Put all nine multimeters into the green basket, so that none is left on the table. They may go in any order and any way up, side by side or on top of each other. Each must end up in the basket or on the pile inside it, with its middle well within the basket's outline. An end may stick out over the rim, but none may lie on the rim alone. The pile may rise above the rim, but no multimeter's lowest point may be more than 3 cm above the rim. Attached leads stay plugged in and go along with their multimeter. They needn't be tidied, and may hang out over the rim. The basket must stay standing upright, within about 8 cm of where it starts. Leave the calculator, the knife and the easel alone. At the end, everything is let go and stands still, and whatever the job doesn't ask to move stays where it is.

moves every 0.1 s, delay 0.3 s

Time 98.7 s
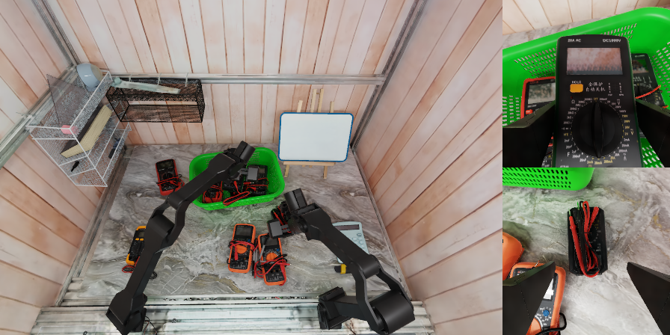C551 R538709349490590542597499524086 L485699401497581558599509493077

R499500506
R499500505
R498500504
R498500504
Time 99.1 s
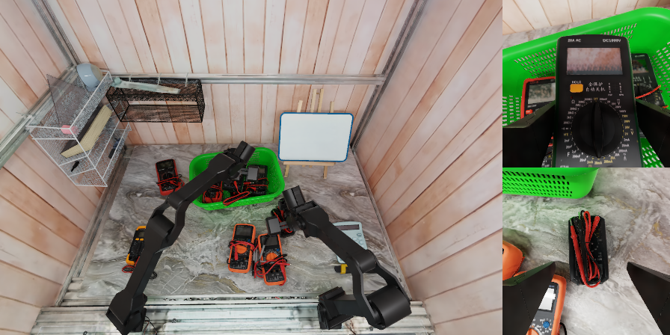C551 R536709353489589544597499524086 L485699401497581558599509493077

R499500504501500500500
R499500504
R498500504501500501500
R498500504
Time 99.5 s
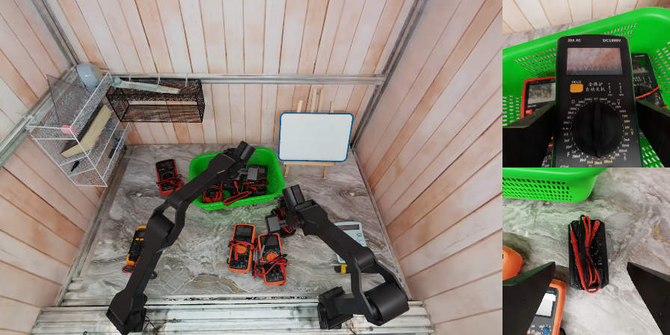C551 R536709354490589544597499524086 L485699401497581558599509493077

R499499505501500500500
R499500505501500500500
R499500505
R498500504502500501500
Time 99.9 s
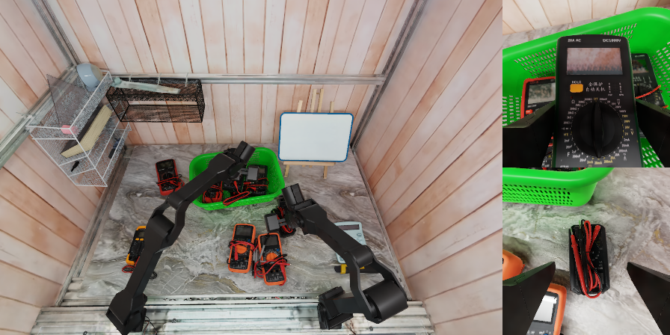C551 R535709356489588546597500524086 L485699401497581558599509493077

R499499505
R499500504
R498500504
R499500504
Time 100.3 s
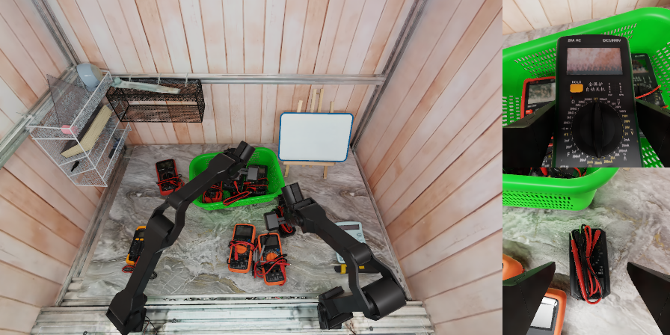C551 R535709357488587547597500524086 L485699401497581558599509493077

R499500503
hold
hold
hold
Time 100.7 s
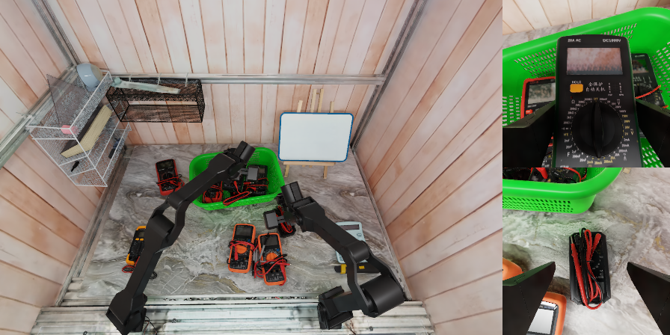C551 R534709359488587547597500524086 L485699401497581558599509493077

hold
R500505502502497500500 L500506500499499500490
R501510503502494500500 L499511500
R501509502501495500500 L500509500
R500508500 L500509499498500500490
R500509500 L501510499
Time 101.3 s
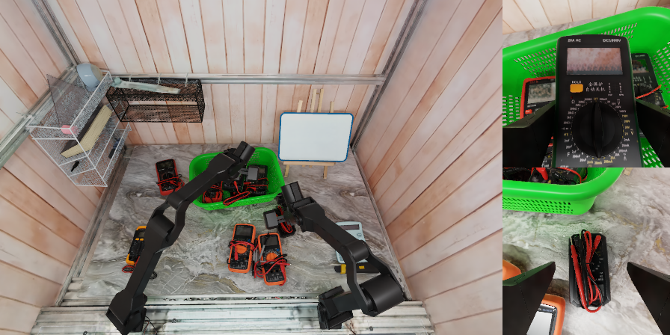C551 R534710359487587548596499526086 L485700401497581558599509493077

R500510500 L501511499498500500490
R500509500 L501510499
R500509499 L500509499498500500490
R500507499 L500508499
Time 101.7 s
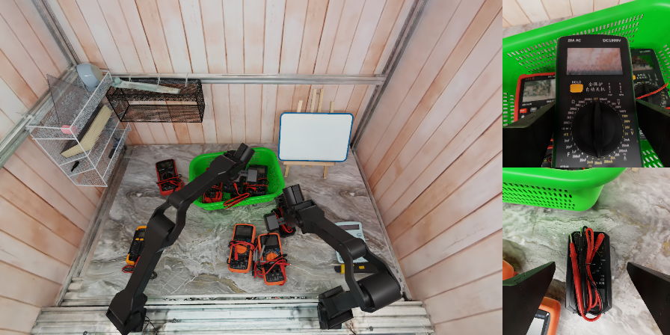C551 R534714360485586548595500530086 L485704401496582557599509494077

R500505500 L501506500
R500505500 L500506500
R500505499 L500506500499499501490
R500504500 L501506499
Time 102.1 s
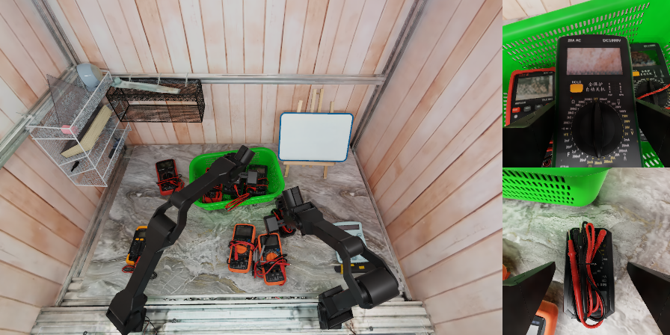C551 R534717360485586548595500530086 L485707401496583555599509494077

R500505500 L500505500
R500504500 L500505499499500500490
R501504499 L500506499
R501505499 L501505499
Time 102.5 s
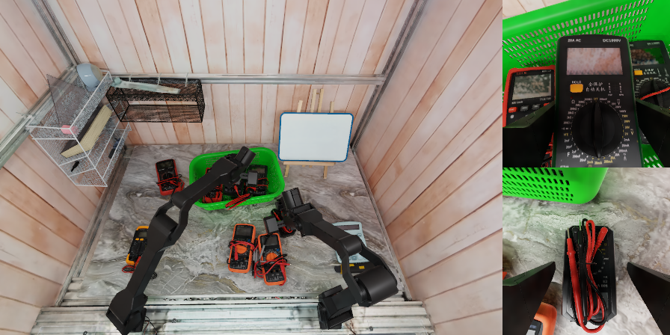C551 R534719360485586548595500530086 L485709401495583555599510494077

R500505500 L501506499498500500490
R500505500 L501506500
R500505500 L500506499
R500505499 L500507499
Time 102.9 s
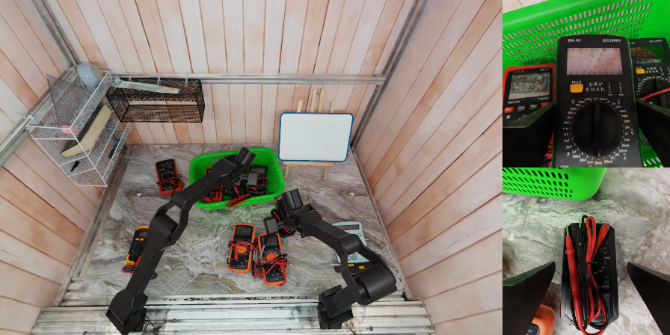C551 R534720360485586548595500530086 L485710401495584554599509495077

R500504500 L499509499
R500505499 L499509498
R500505499 L499510498498500501490
R500505500 L500511498
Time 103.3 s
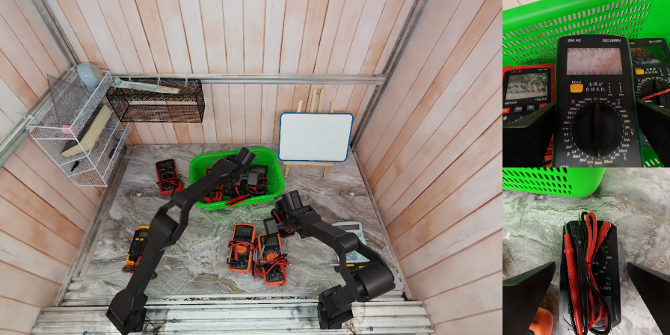C551 R534722359485586548595500530086 L485710402496584554600508495077

R500503500 L499510498
L499509497
L499510497497500501490
L499510497497500501490
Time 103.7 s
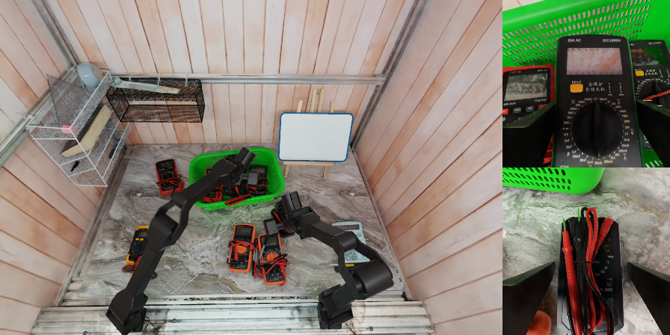C551 R534723359485586548595500530086 L485710402496583555600508495077

L499509498
L499509497
L500509497
L499509497
